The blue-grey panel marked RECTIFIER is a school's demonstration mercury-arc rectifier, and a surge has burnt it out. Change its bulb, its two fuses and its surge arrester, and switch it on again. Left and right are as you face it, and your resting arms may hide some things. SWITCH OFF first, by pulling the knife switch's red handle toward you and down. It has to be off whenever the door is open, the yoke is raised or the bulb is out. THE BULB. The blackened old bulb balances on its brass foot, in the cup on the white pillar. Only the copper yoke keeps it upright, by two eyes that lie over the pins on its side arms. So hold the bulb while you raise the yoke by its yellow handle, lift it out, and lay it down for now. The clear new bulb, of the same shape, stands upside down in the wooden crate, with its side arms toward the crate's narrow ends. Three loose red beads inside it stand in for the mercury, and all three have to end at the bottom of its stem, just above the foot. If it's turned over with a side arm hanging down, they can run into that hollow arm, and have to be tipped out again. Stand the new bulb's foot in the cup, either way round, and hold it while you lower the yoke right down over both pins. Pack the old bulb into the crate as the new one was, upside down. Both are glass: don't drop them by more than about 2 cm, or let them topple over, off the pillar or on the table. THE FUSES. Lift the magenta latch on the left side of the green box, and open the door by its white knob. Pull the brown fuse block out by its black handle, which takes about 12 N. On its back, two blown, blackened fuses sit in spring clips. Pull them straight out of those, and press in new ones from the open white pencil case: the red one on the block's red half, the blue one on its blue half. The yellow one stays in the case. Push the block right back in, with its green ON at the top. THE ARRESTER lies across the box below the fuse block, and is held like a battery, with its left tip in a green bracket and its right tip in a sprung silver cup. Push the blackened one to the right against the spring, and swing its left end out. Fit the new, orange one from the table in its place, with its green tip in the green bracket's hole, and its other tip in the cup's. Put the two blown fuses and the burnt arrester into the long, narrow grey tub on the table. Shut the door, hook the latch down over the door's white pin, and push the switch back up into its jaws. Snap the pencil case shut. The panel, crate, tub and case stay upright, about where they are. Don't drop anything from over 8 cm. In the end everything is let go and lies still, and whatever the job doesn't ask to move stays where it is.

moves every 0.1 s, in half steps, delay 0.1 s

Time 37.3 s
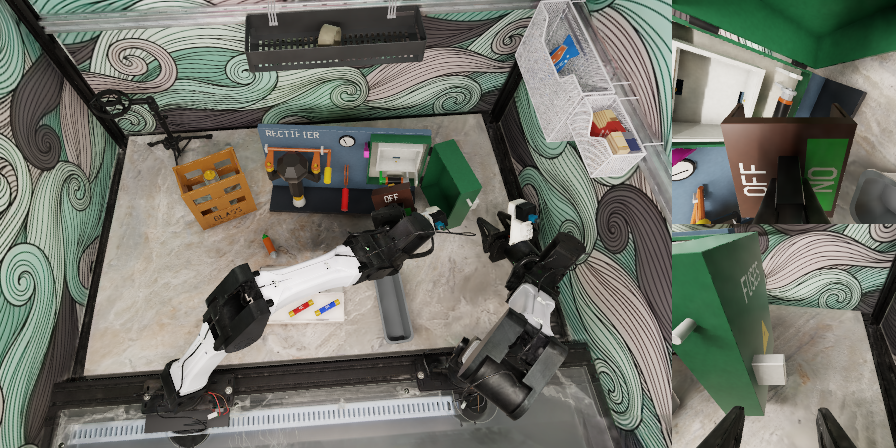C563 R584708360467526591594507532047 L530706366518550584533578446013

L478420476461496449490
L480418477461496449490
L480418477461496447490
L482416477461496447490
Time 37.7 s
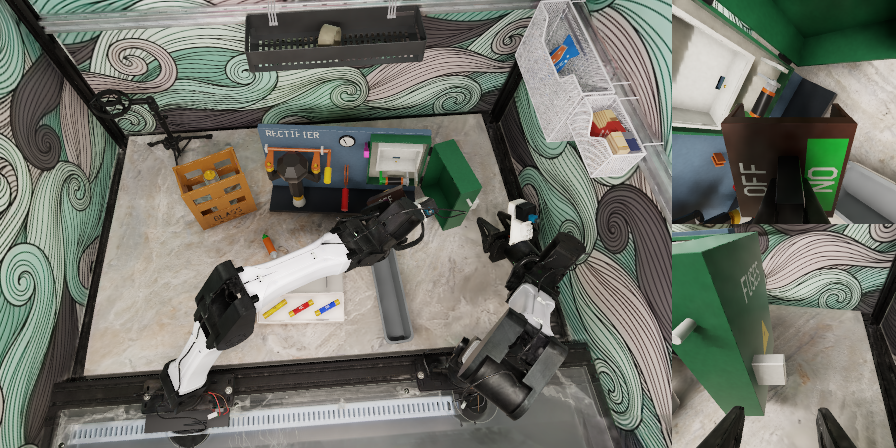C563 R584708360467526591594507532047 L527706364527565571546557432013

L484414475461498447490
R479482487502490500478 L486414475465498452490
R458464473506480502478 L488414475471498456490
R439448460510470503489 L490416475475498460490
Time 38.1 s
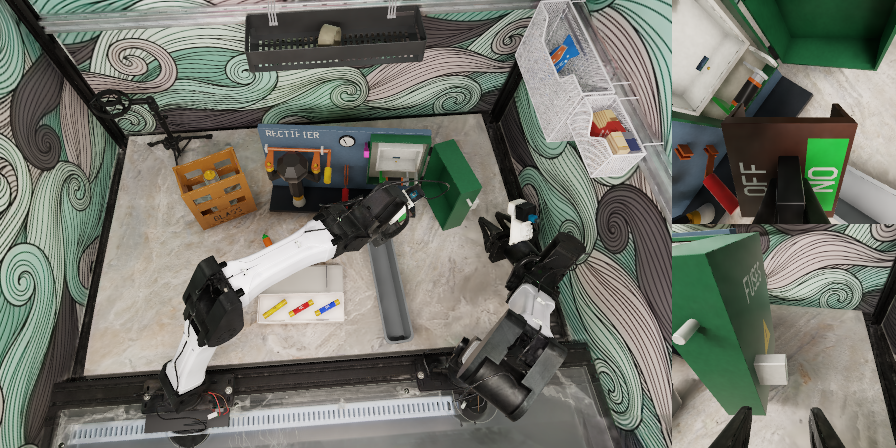C563 R583707359466525590594507534032 L525705362538573557556531423013

R450464469508476503500 L493418478484500467490
R444472470504472506500 L491420479484500469490
R436474472501470508500 L489422479482498469490
R424460469503464508500 L485422479480498467490
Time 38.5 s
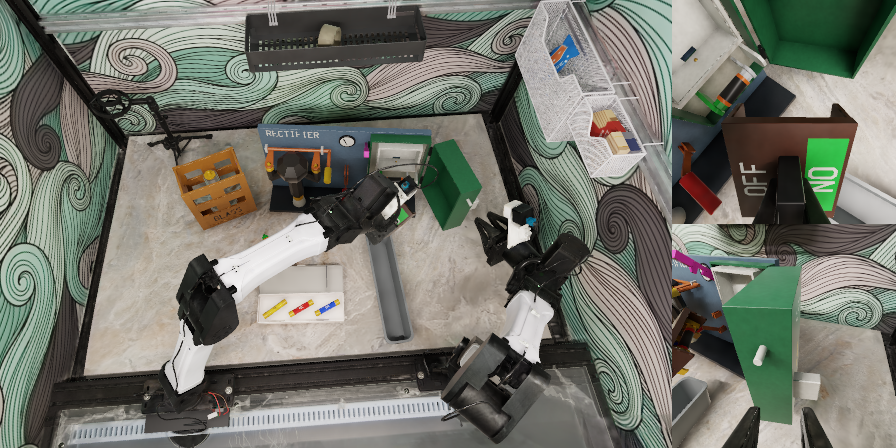C563 R576700355456520587590505544026 L525704360546575547558515420013

R439468476506472506500 L485422483486498471490
R435468480504470506500 L485422481486498471490
R431470483501470508500 L487428477484500469490
R419456483501464508500 L486432475478500468490
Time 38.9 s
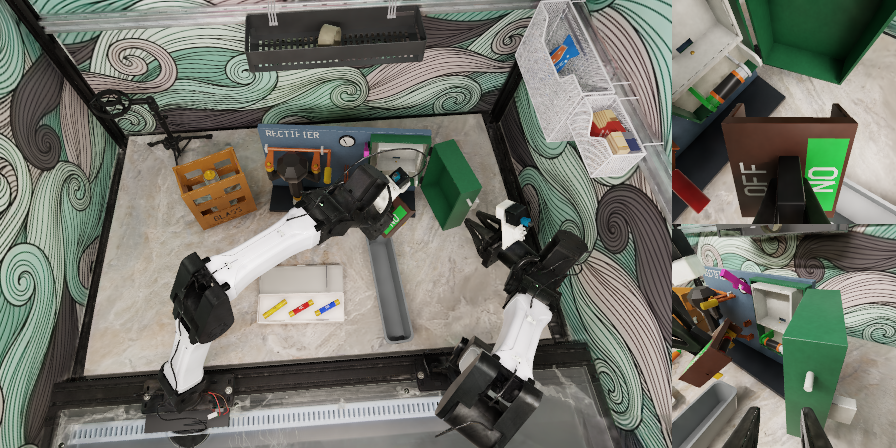C563 R567693352444516581582504556026 L524702360553575540560501420013

R441466486502474506500 L487434479486500473490
R443466488499476508500 L491428481486500471490
R436468492497474510500 L491428477484500469490
R420458493497468510500 L492426475480500465490
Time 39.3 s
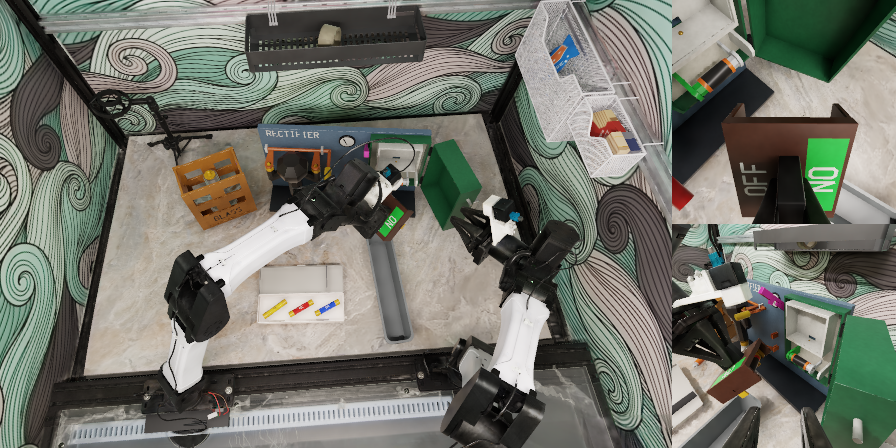C563 R557687350432513572573502568026 L523703359558575531560486421013

R442464494499476508500 L491424481488500469490
R444462496502478506500 L493422482488500469490
R440460498502476506500 L497418480486502465490
R424448497504470504500 L497420478482502463490
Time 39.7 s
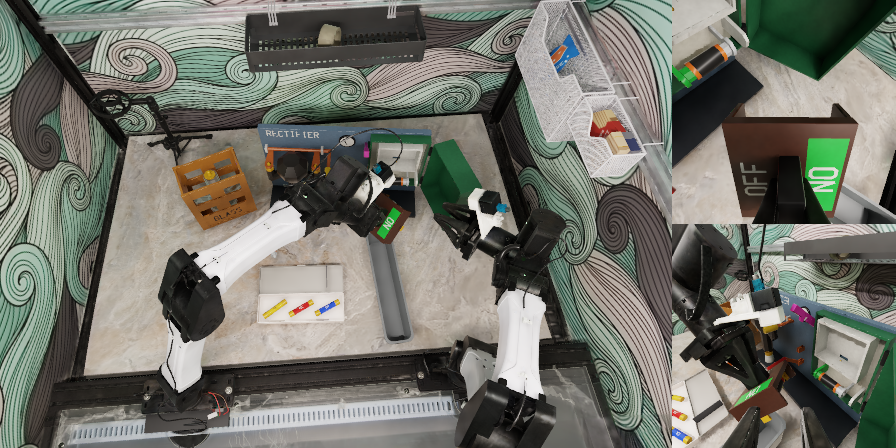C563 R547681349422511562563505578026 L522703357564573523559472424013

R448460503504478504500 L497422482488502467490
R449468507502480504500 L497420482488502467490
R439474510502476506500 L497420478484502463490
R431470509502472504500 L496418476482502463490
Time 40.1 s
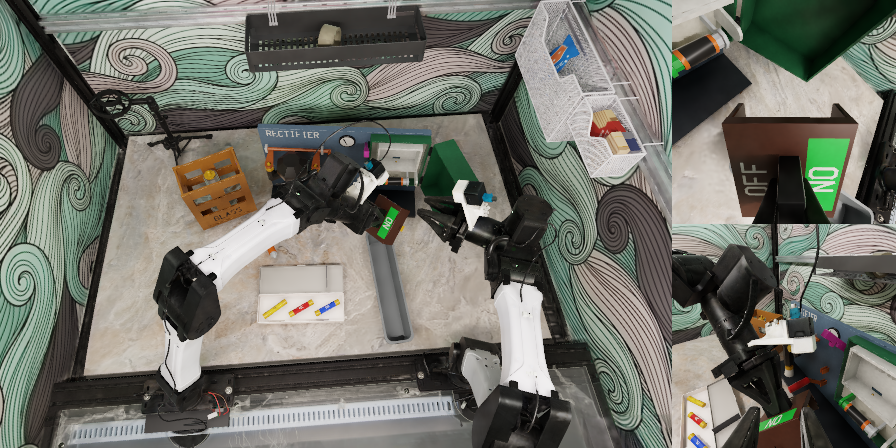C563 R537675349414508550550503587026 L521702357570569516557459429013

R425474515506470506500 L494418476479502460490
R424480521508468507500 L496414476477504456490
R435490520506472506500 L498416474483504461490
R436500524508470507500 L498414472481506459490
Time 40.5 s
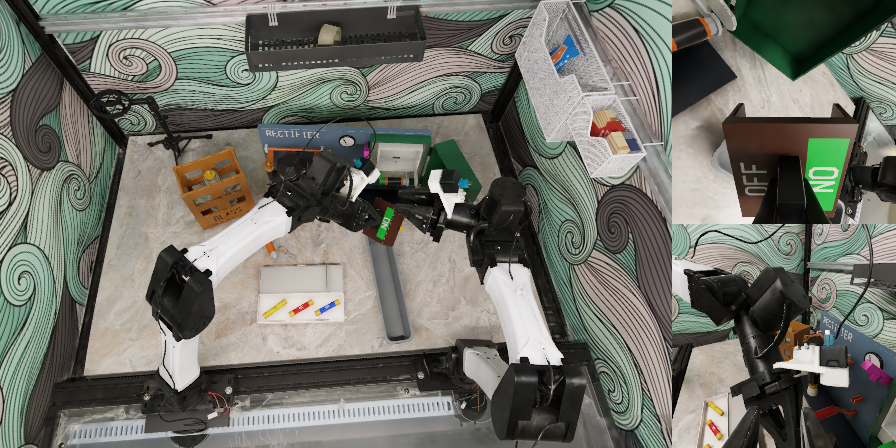C563 R524672350406506533533504594026 L519702355578562508553442438013

R434504526511468509500 L498412472479506457490
R438508522512470507500 L498414472483506461490
R461502511510480505500 L492410473479506458490
R484486501512490505500 L488404473475506454490
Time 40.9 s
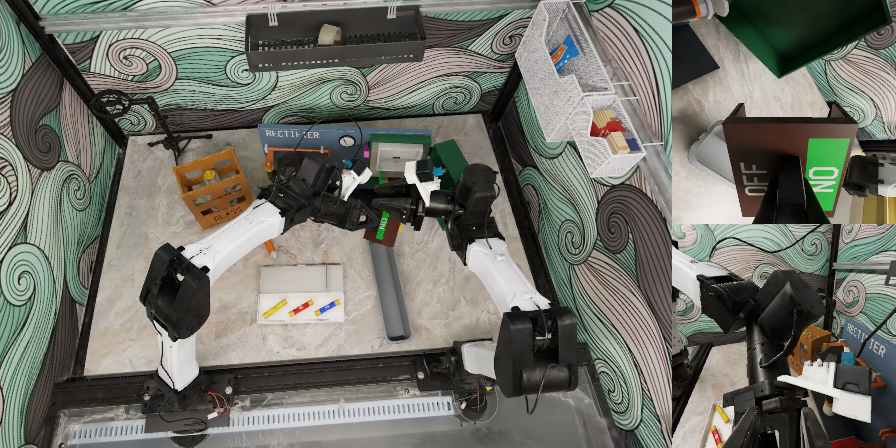C563 R515676355402503518518505598026 L519701354585553501545428448013

R492482497510496503500 L480396471469506450490
R494492500506498502500 L472390472467506450490
R494498500 L464376474467506450490
R494500500 L458366473467508450490
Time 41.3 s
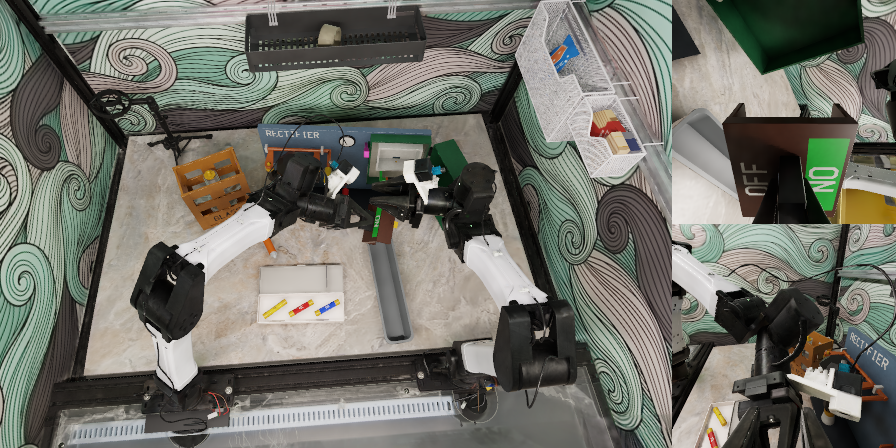C563 R514673355401501515515500599026 L515699353592538494534412466013

R494504500 L454362473469508452490
R496506502 L456368471473510458490
R498508502 L460378469478510462490
R500506502 L472398470490512471490
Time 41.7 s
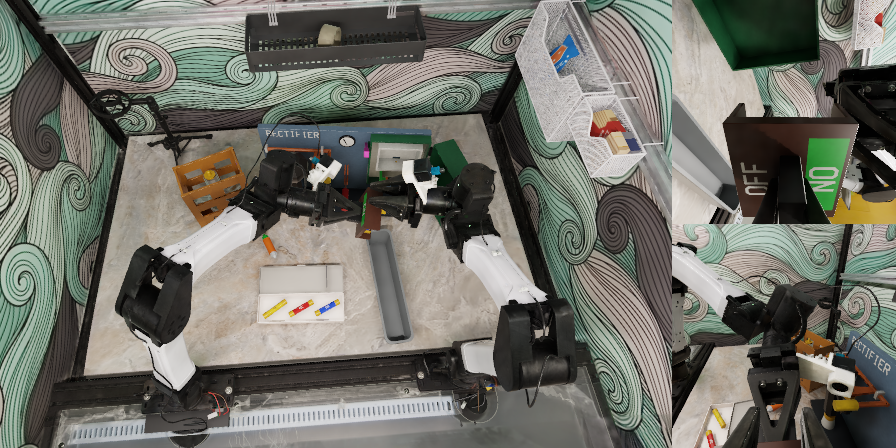C563 R513673354401500514514499599026 L508689354598520491518403486013

R500506502 L474408468494510476490
R500504502 L476416472495508480490
R500504502 L474420472495508482490
R500504500 L476422474497506482490
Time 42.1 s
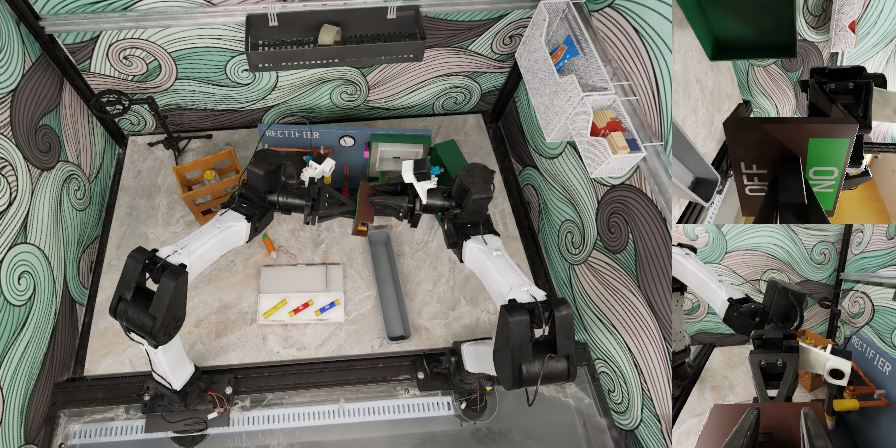C563 R513673354401500514514499599026 L505684353599511488510401495013

R502504500 L476422474501506484490
R500506500 L476420474503506482490
R500506500 L476416474505506482490
R500506500 L478414474509504483490
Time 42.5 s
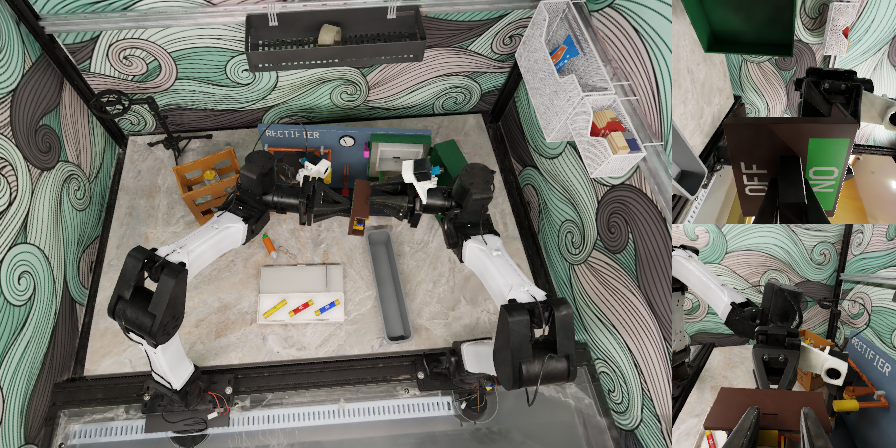C563 R513673354401500514514499599026 L503684354599506488507400505013

R500506500 L484416473513504485490
R500506500 L488418473517504485490
R500506500 L488418473521504487490
R500506500 L488418473523504487490
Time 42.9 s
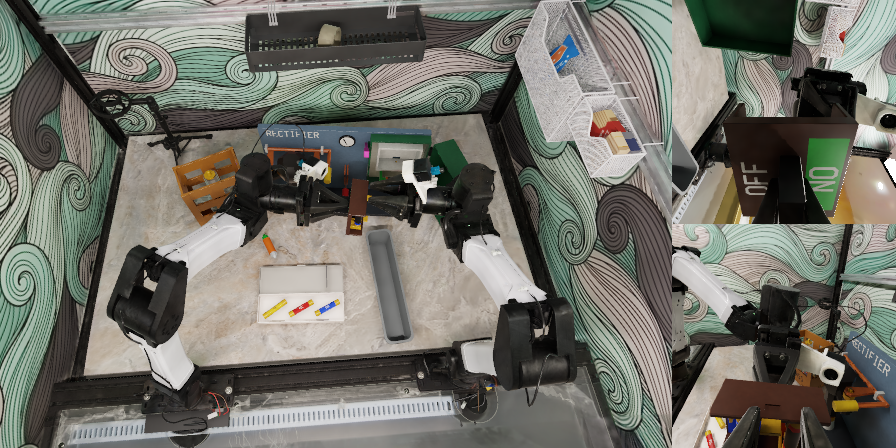C563 R513673355401500514514499599026 L502683354599504488506401510013

R500506500 L490418473525504488490
R502506500 L490420475525504488490
R502508500 L490422475525504488490
R502512504492500499500 L491428479523504487490
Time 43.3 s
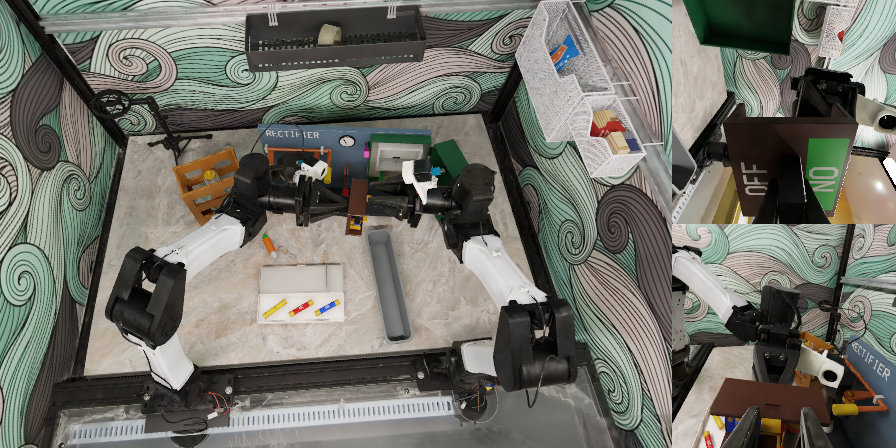C563 R513671354401499514514496599026 L502682353599504488505401510013

R502520506488500499500 L493436482523504489490
R503530508484500497500 L495446486521504489490
R503538510478500497500 L497456488519504491490
R505546512476502496500 L499462490517504491490
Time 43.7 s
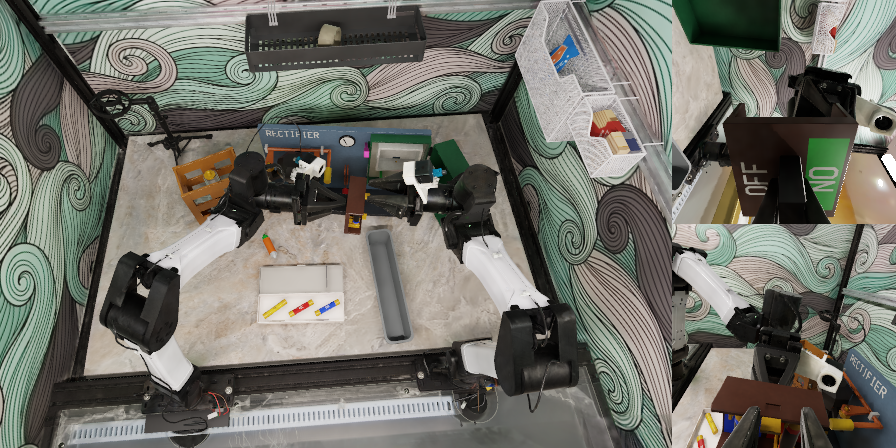C563 R512667352401497512513489599026 L501678352599503488504400508013

R505550514474502496500 L499466492516504493490
R505552516472504496500 L501470492514504493490
R505554516472502496500 L500472494514504493490
R505556518472502496500 L500474494514504493490
